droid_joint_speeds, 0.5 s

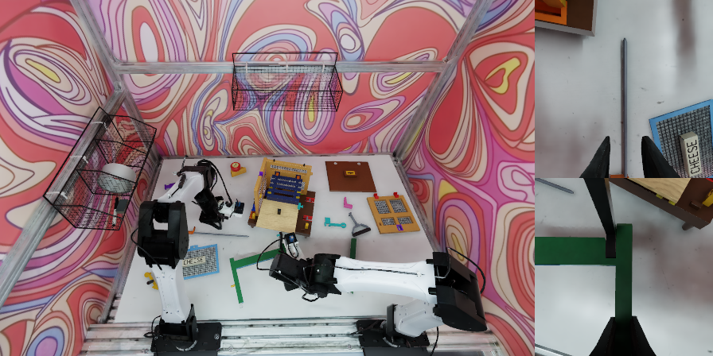R joints 73 89 58 -42 24 52, 164 -17 104, 47 14 -87, 27 -96 -1, 14. L joints -6 116 89 -70 13 90, 347 233 76, -14 -22 -96, -99 8 12, 26. Camera -119 63 905, 63 -1 -77, -2 -100 -1

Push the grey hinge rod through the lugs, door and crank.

[-0.07, 0.18, 0.17, -0.22, -0.09, 0.45, 1.00, 0.00, 0.00, 0.00, 0.00, 0.00, 0.00, 0.72]
